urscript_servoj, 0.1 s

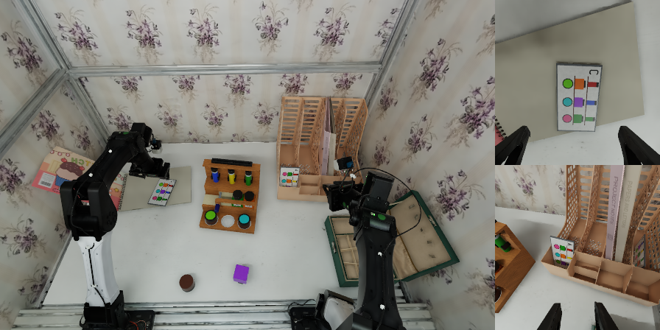R joints -22 61 52 -29 -30 -20, 321 -338 238, 83 22 -52, 25 -97 -1, 29. L joints -4 128 116 -67 2 5, 476 271 103, 20 -4 -98, -14 -99 1, 88. Camera -127 -76 873, 65 -1 -76, -2 -100 0
servoj([-0.3801, 1.0590, 0.9073, -0.5035, -0.5160, -0.3484]) # right
rq_move(171) # right
servoj([-0.0611, 2.2264, 2.0269, -1.1757, 0.0300, 0.0816]) # left
rq_move(2) # left

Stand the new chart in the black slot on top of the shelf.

rq_move(168) # right
servoj([-0.0812, 2.3268, 2.0686, -1.2312, 0.0033, 0.1029]) # left
rq_move(0) # left
